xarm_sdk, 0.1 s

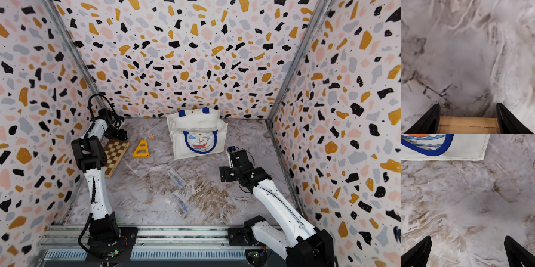R 251 -220 150, 56 12 -82, 20 -98 0, 88. L 546 432 26, 33 -2 -94, -15 -99 -3, 68. Camera -148 -63 884, 65 -1 -76, 0 -100 2
right.set_servo_cartesian([250.8, -220.2, 149.6, -179.9, -34.8, 11.7])
right.set_gripper_position(822)
left.set_servo_cartesian([546.0, 432.1, 25.9, -178.3, -19.3, -9.3])
left.set_gripper_position(636)

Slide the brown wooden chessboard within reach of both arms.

right.set_servo_cartesian([251.1, -220.0, 149.8, -179.9, -34.8, 11.7])
right.set_gripper_position(823)
left.set_servo_cartesian([485.9, 456.7, 19.4, -179.5, -10.0, -0.4])
left.set_gripper_position(632)
